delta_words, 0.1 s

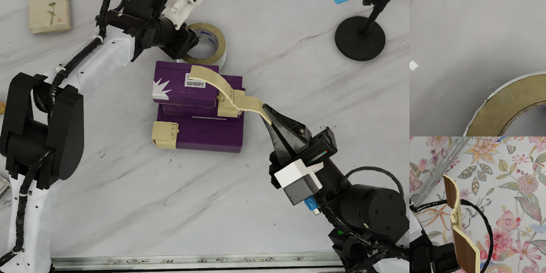R 87 536 235, -65 -45 61, 74 -56 38, 2. L -39 806 543, 46 76 46, 72 -1 -70, 52. Camera 851, 0 94 35, 100 0 0

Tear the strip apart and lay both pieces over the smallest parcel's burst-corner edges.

R right 0 close 2 L left 6 up 33 near 2 tipright 2 open 1
